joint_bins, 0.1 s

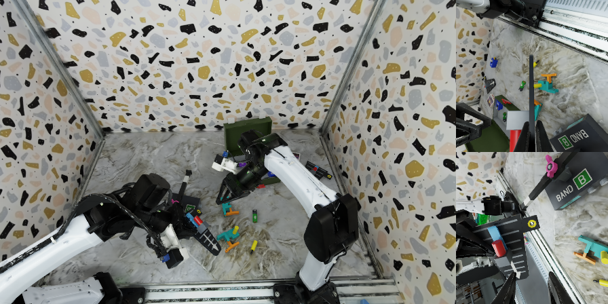R joints 27 100 93 -83 -50 -11, 223 -48 247, -32 69 -65, 47 -48 -74, 34. L joints -48 66 64 -53 27 101, 129 40 245, 0 -69 -72, -36 68 -64, 5. Camera -119 -55 884, 64 -2 -77, -3 -100 0

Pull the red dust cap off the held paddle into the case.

133 127 125 133 127 129 90 128 128 128 128 128 129 0
